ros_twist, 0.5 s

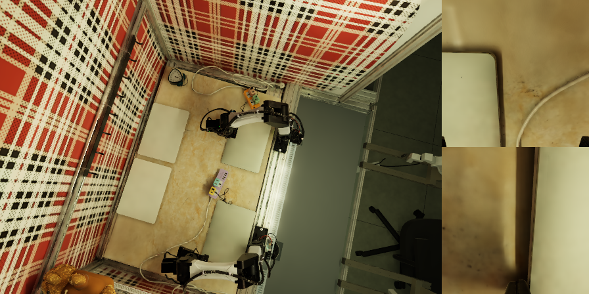R 299 -228 17, -6 -2 -100, -100 0 6, 2. L 298 404 122, -6 -1 -100, 100 -3 -6, 92. Camera 253 89 1406, 5 -17 -98, -96 -26 0

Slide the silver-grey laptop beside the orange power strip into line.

right_twist: {linear: {x: -0.025, y: 0.005, z: 0.000}, angular: {x: 0.00, y: 0.01, z: 0.01}}
right_gripper: {position: 0.003}
left_twist: {linear: {x: 0.000, y: 0.000, z: 0.000}, angular: {x: 0.00, y: 0.00, z: 0.00}}
left_gripper: {position: 0.093}
